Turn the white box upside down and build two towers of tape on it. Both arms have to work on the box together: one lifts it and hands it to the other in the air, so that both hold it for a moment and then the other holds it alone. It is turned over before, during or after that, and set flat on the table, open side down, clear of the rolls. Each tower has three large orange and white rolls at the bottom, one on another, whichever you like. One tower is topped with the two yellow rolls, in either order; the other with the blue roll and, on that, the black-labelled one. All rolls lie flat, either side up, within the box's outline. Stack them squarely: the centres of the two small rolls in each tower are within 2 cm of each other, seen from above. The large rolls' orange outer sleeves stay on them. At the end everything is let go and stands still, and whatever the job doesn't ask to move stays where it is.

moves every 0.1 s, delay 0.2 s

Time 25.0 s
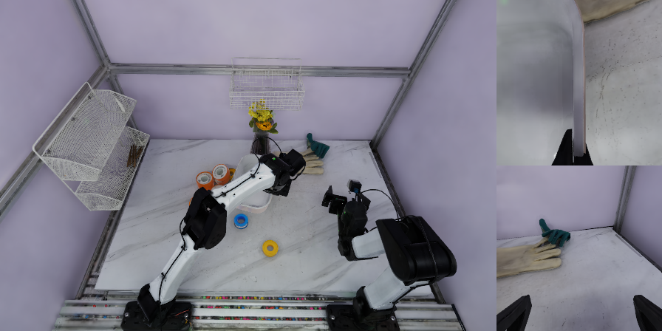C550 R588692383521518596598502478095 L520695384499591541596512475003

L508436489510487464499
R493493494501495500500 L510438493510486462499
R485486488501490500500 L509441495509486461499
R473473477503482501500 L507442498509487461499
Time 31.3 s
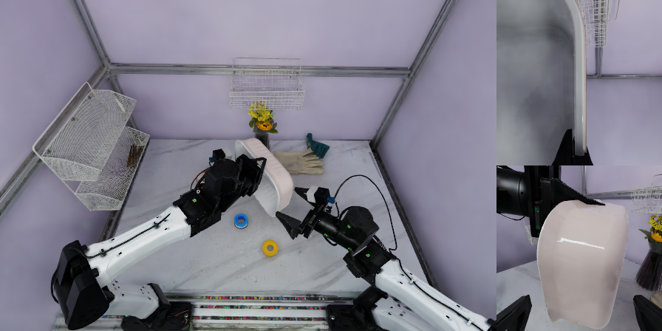C550 R526653346419501559558504581095 L510635368557518580516402510003

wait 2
R497500502
R494500504
R491500506
R491500507
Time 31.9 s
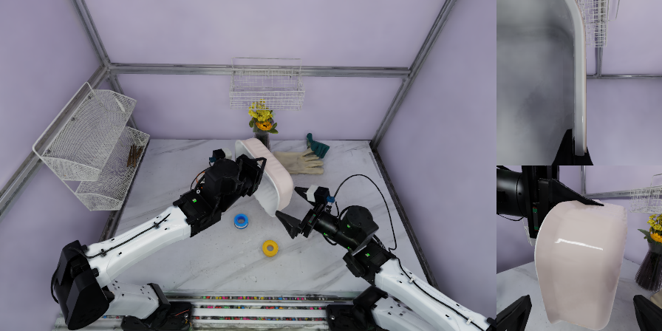C550 R525653347419501559558505581095 L510635368557518580516402510003

R491498507
R492497507
R495496504
R498497502
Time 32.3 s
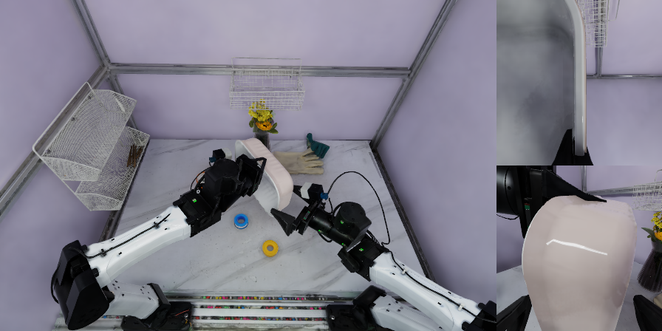C550 R522654349419502558558505581095 L510635368557518580516402510003

R500498500502501501460
R499499500501501500460
R499500500501500500478
R500500500501500500478
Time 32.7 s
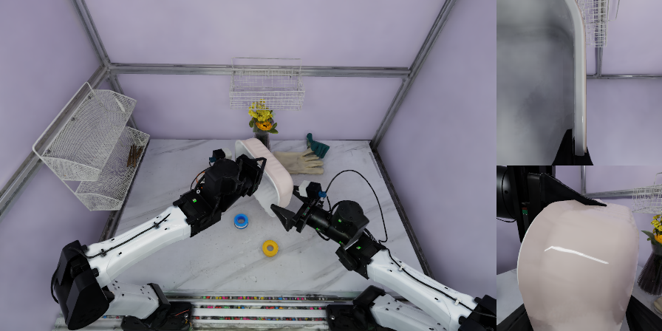C550 R522653349419501559559505581078 L510635368557518580516402510003

R500500500501500500478
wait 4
L500500500500501499540
L500500500500501499540
L501502499500501500534
L501505498499500501510
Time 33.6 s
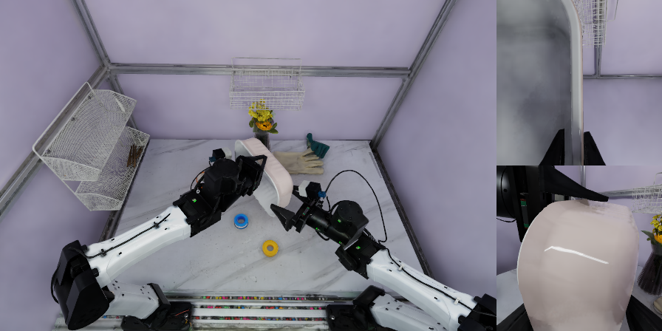C550 R521653350419501559559505581078 L510634368557516581515401509041

L501506498498500501505
L499506500
L499506500
L499506500
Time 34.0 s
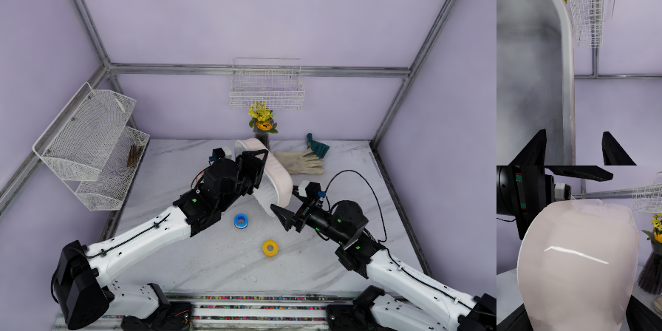C550 R521653350419501559559505581078 L510633368557515581515401508050

L492504489
L485501478
L476498468499501504500
L470491463500502507500
L471492469500501508500
L467503476499502515500
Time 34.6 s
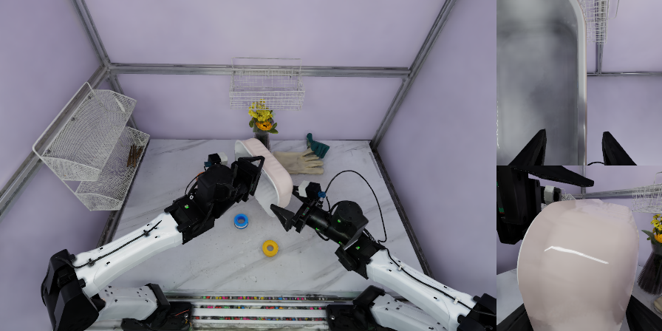C550 R521653350419501559559505581078 L505632360559517579516402509050

L464514482497503522500
L470516488496504521500
R497501498502499498490 L466513492497505521500
R495504497504498497490 L464510493498507522500
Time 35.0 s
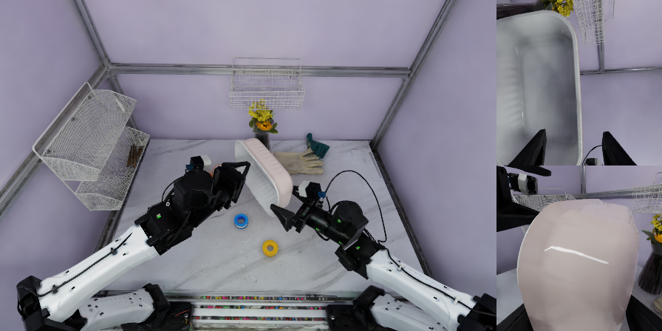C550 R522653350419501559559505581078 L494633354556526579530405510050

R494504497504498497490 L470508493498507518500
R490509496507497494490 L469506491499509519500
R485513495509496491490 L467508490498510521500
R486515495509496491490 L472506491499509518500
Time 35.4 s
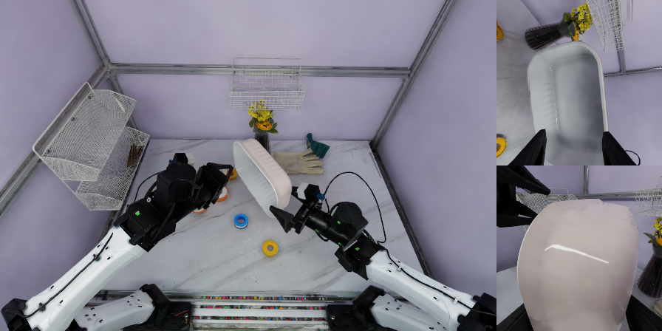C550 R520653348418500557557499582078 L483636354552538576546412512050

R484518495511496489490 L470506490499510519509
R482518494514495488490 L468507489499511520509
R484515495513496489490 L472504491499510517505
R483517494515495488490 L470505491499510518508
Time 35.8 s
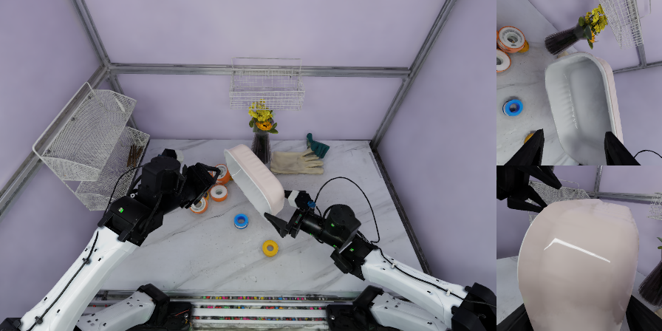C550 R515658346415503552551485585078 L471638355548549573562422512059

R482517494516495487490 L469508491498512520508
R484515495514496489490 L475508492498511517500
R483517494515495488490 L472509493498511519508
R482517494517495488490 L470510492497512520508
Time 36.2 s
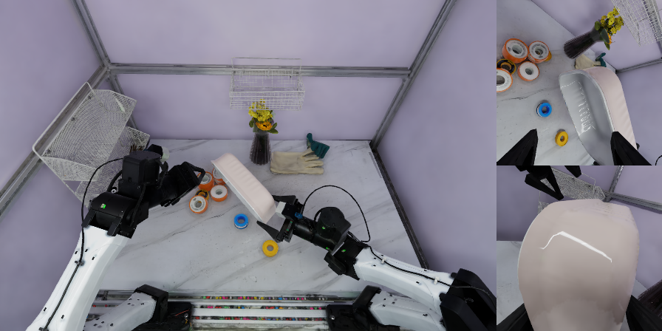C550 R509663343412507547542468585078 L458640355540558571575434511067

R484515495514496489490 L474507493498510517500
R482517494514495488490 L471507493498511519508
R481517494516495488490 L470508492498512520508
R483514496514496489490 L473505494499510517505
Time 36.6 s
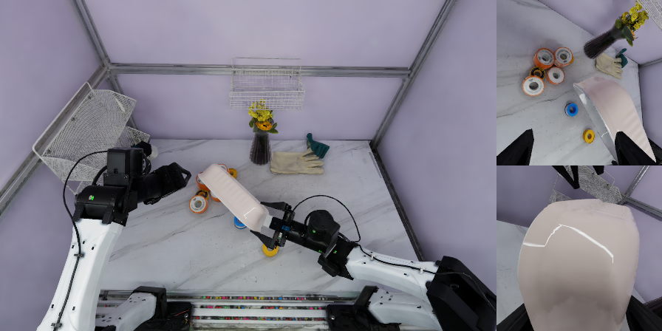C550 R504668340410511542533452581078 L449643354534567566585449508078

R481514496515495489490 L471507494498510518508
R480511496517495489490 L469508494498512519508
R481508498515496491490 L473505495498510516500
R479508497516495490490 L470505496498510518507
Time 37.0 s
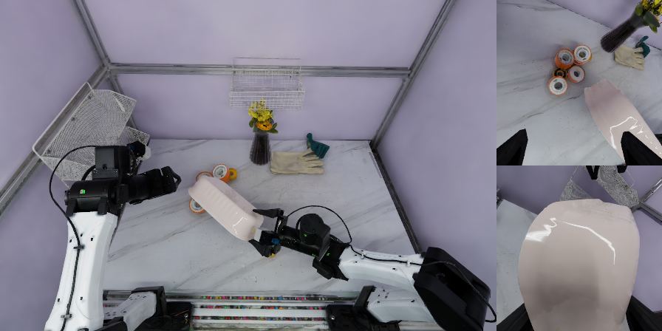C550 R500675338409517539520438576078 L438646354525573563593465504089

R477507497517494489490 L468506495498511520507
R479505498515495491490 L472504496499510517500
R479509497515495490490 L467505497498509519500
R478515496516495488490 L464506497498510521500
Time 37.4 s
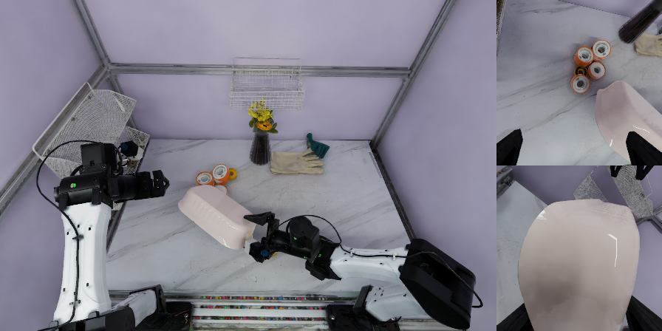C550 R494678335409522535507425566078 L427648354516578560598481500095

R481513497513496489490 L469504498499508518500
R479515496515495488490 L480502498499506513500
R477517495517494486490 L493499499500505508500
R474524494519493483490 L497498500500503504500
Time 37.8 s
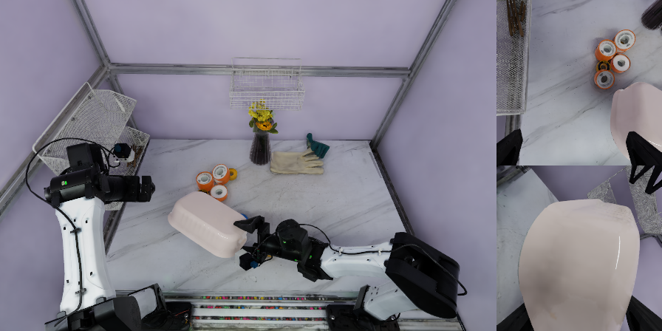C550 R489682332409526533495416554078 L418650353507581558600496494095

R474529493520492481490 L498498500500502503500
R479534494520493480490 L498498500
R482536496520493480490 L499498500
R487539498517494483490 L499498500
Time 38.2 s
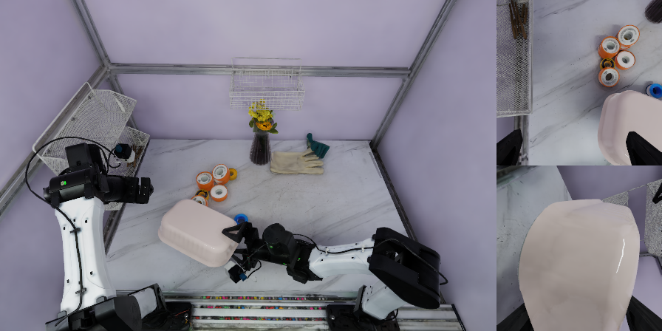C550 R481688329411534531478409535078 L417650353506581558600499491095

R490539500513496486490 L499498500
R493535501510497490490
R492523501507498494490
R493514502505499498490
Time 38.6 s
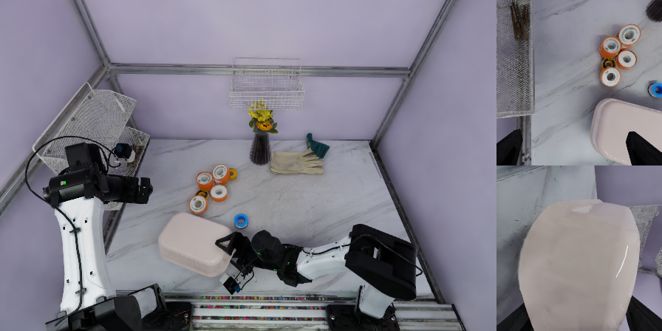C550 R478701328416544531461410521078 L417650353505581559600500491095

R493511502
R494511502
R495514501
R497514500
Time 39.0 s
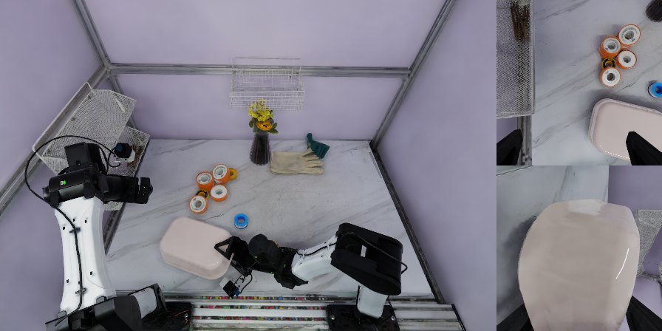C550 R478705328416544532459410516077 L417650353505581558600500491095

R497514499
R498515499
R499515499
R500514499
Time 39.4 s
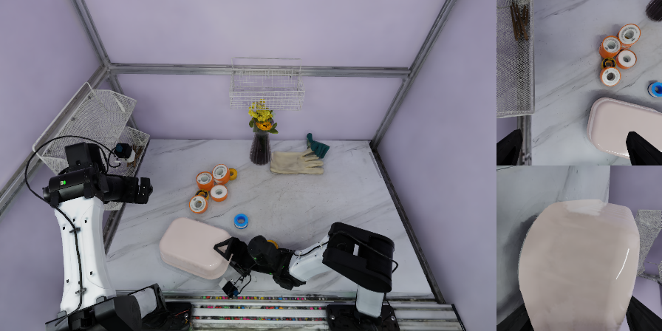C550 R477706329416543533460410515077 L417650353505581558600500491095

R500512498
R501511498
R501511498498500498490
R502512498498500497490
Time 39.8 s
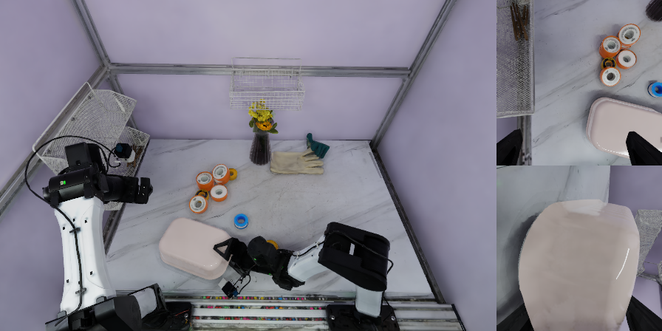C550 R476707329415542533461409515077 L417650353505581558600500491095

R502513498498500497490
R502512498498500497490
R501508498
R501504498
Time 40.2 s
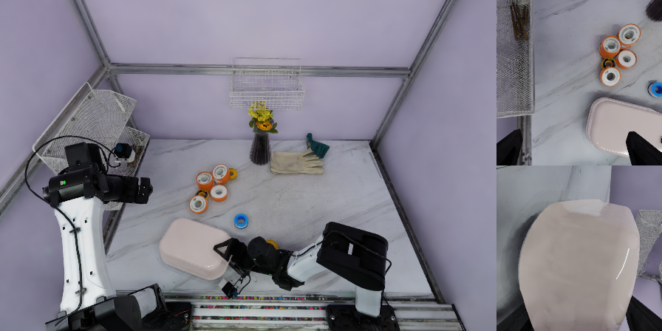C550 R477709329416543532459410515077 L417650353505581558600500491095

R500501499
hold
hold
hold
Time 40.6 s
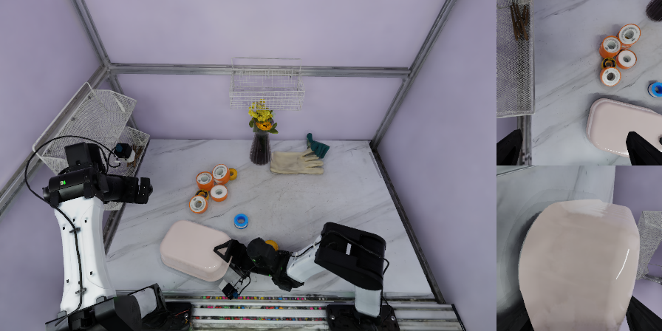C550 R477710328416544532459410515077 L417650353505581558600500491095

R499497501499500500519
R497493502499500500519
R499493501499500500516
R501493500
R506493498498500496500
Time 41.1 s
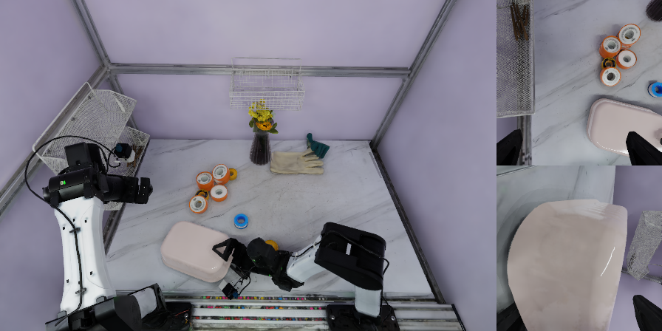C550 R477710328416544532459410516095 L417650353505581558600500491095

R511492496497500493500
R516492495496500489500
R519496494495500487500
R521502493494500485500
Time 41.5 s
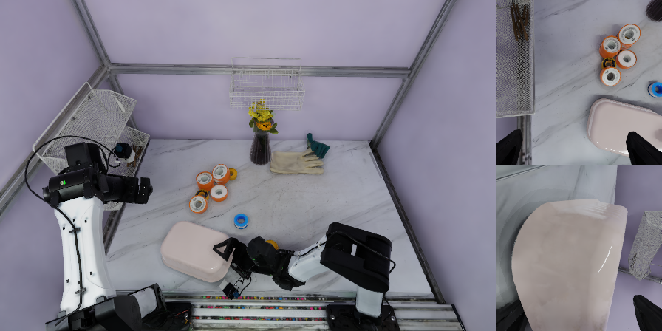C550 R478707328417547531456412517095 L417650353505581558600500491095

R522506493494500483500
R523499493495500486500 L506505507500503499500
R523489494496500490500 L511510514500505499500
R529473492496503495500 L520520526500510499500
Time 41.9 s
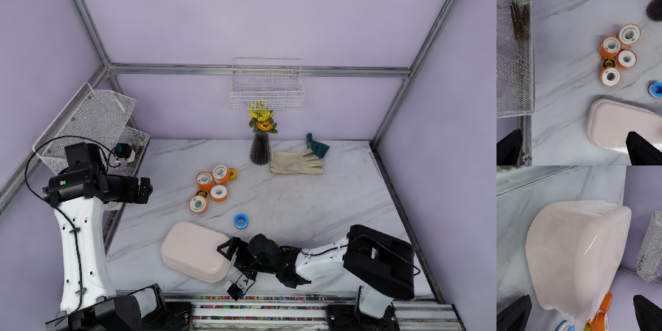C550 R483706325423557529447418521095 L417650353505581558600500491095

R536462490495506498500 L528529535500514499500
R548466493489516502500 L531535541500515499500
R557478496483524504500 L531534544501516500500
R564498501478530506500 L531532546503516500500
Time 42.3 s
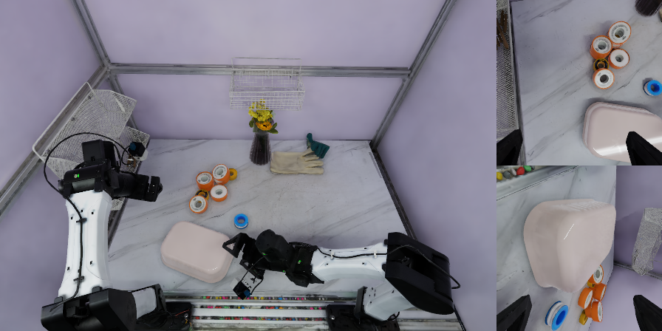C550 R490690324421552532453415524095 L425657361514583555597499477095

R567508507476533507500 L532531547504516500500
R568509512476535509500 L534531546504517499500
R568506515476537510500 L535531546504518499500
R568504516476537511500 L536532545504519499500
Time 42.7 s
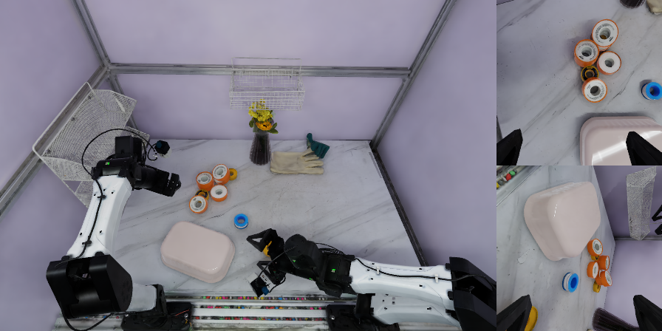C550 R510684324426548546480418553095 L436669377523583550592498460095

R569507515476537511500 L537531545504520499500
R570511513475536510500 L538527545505520498500
R570515511474536510500 L538522547506520498500
R570516510474535510500 L539521546506521498500
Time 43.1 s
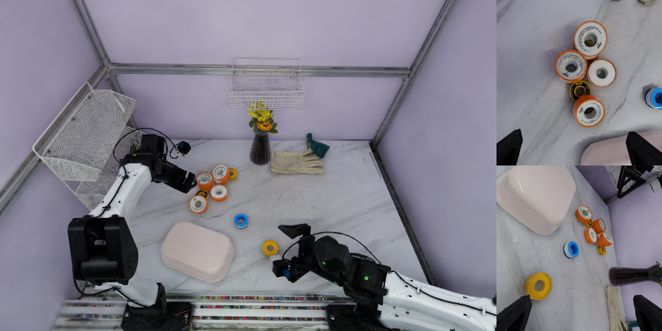C550 R530679329436544563518429568095 L446682390532584544583497445095

R569516508474535510500 L539523545506521498500
R568513506474534511500 L540526543505521497500
R564507503474532513500 L540528540503521497500
R561501501475530516500 L536524534503519497500
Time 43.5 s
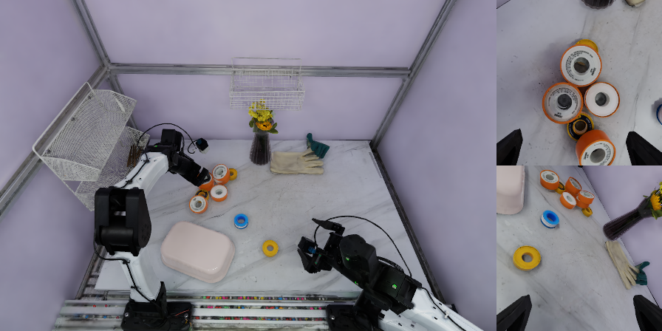C550 R552680335457549576555448565095 L457692404541583539572498430095

R556500498476528518500 L531520526502517498500
R551500495477525519500 L522511512501512498500
R545500494477522520500 L515505503500508498500
R539500494478520521500 L510503495499505498500
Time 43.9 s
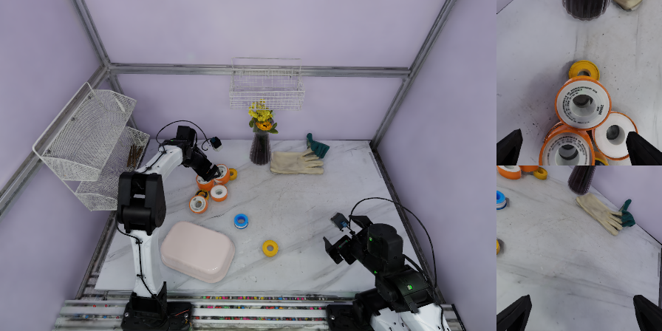C550 R574678338480556580584467544095 L464697414546581536563499422095

R534499495480518521500 L509503494499504498500
R523498495485513518500 L509503495498504498500
R515496495489509515500 L508503495498504498500
R503497494493503510500 L507503495498503498500
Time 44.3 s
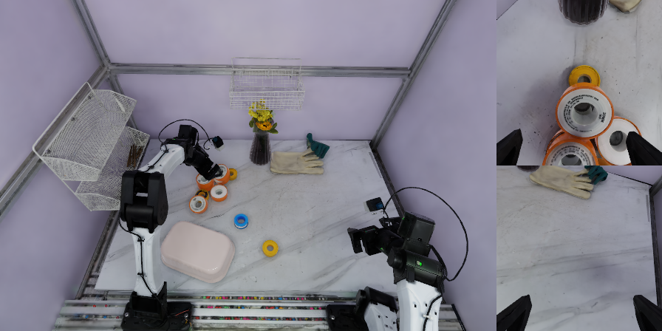C550 R592677339492568573598492518095 L464697414547581536561500421095

R495497493496499507500 L505503497
R492498492498497504500 L503504498
R492499492498498503500 L501504499
R494498493498498503500 L500503500
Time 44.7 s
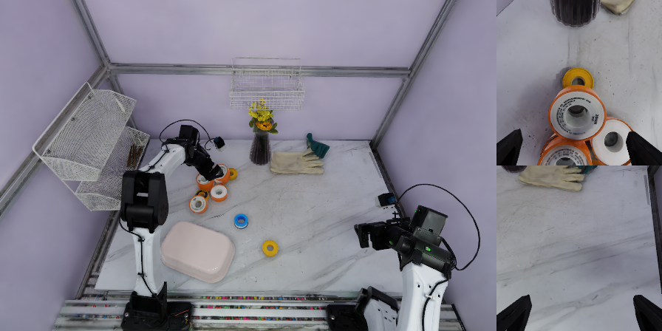C550 R594677339490571570599499515095 L466697413549581533559498419095

R494498493499498502500
R495498494
R496499496
R498500498
